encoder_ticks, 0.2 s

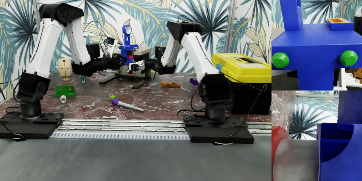R joints 19 141 81 61 -44 -92, 527 -4 117, 46 89 2, -5 1 100, 17. L joints -27 119 43 78 18 0, 423 31 148, 71 -71 3, -71 -71 0, 26. Camera -658 -73 354, 95 4 -32, 4 -100 0
2259,3647,2970,2745,1546,996,17,1743,3398,2541,2938,2249,2047,26

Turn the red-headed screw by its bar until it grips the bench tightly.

2266,3639,2939,2716,1502,981,16,1781,3399,2559,2919,2339,2048,0
